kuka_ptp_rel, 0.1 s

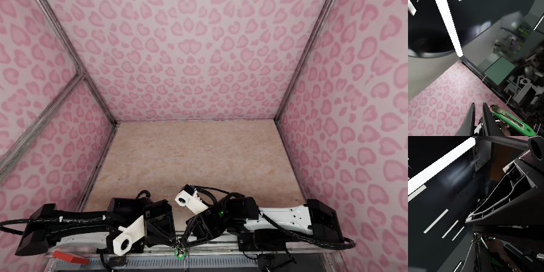R joints 78 63 33 79 -44 109, -56 -18 429, -58 60 55, -11 62 -78, 1. L joints -78 64 36 79 42 20, -51 12 448, -55 -60 59, -72 -3 -70, 10. Camera -118 -65 885, 64 0 -77, -1 -100 -1

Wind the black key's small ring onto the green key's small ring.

R: PTP_REL {A1 0.00, A2 0.02, A3 0.00, A4 0.00, A5 0.05, A6 0.00}
R: GRIP(0.0)
L: PTP_REL {A1 0.34, A2 -0.82, A3 0.47, A4 -0.99, A5 0.19, A6 -0.39}
L: GRIP(10.5)
